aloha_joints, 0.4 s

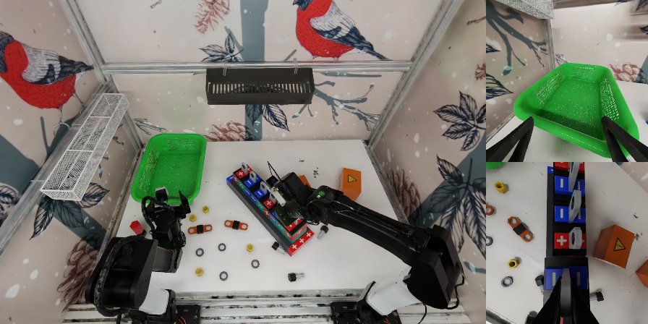R joints 45 87 70 -44 11 2, 292 -69 152, 46 18 -87, 59 -79 15, 8. L joints -5 85 11 69 -24 -1, 354 340 135, 94 32 -12, 32 -95 -2, 90. Camera -111 72 887, 64 -1 -77, -2 -100 0
[-0.080, 1.485, 0.185, 1.198, -0.410, -0.023, 1.00, 0.787, 1.526, 1.224, -0.763, 0.198, 0.035, 0.09]

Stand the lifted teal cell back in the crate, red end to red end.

[-0.080, 1.485, 0.185, 1.198, -0.410, -0.023, 1.00, 0.713, 1.495, 1.132, -0.654, 0.063, 0.003, 0.00]
